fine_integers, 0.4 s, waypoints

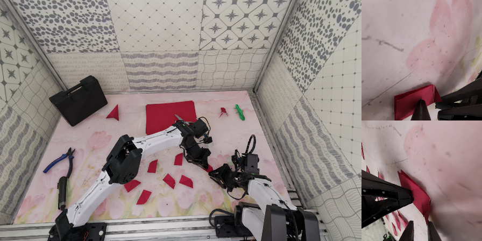R 191 -221 21, 43 63 -65, -42 -50 -76, 17. L 234 -200 16, -38 -51 -77, -42 -64 64, 0. Camera -106 -68 794, 62 -3 -79, -5 -100 0
19141,-22101,2134,-21736,7412,-2792,1664,23369,-20031,1578,23631,-7238,-3003,0

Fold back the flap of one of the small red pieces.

21107,-21669,4337,-21627,7136,-3377,1589,23091,-18856,-1242,24374,-7025,-3423,0
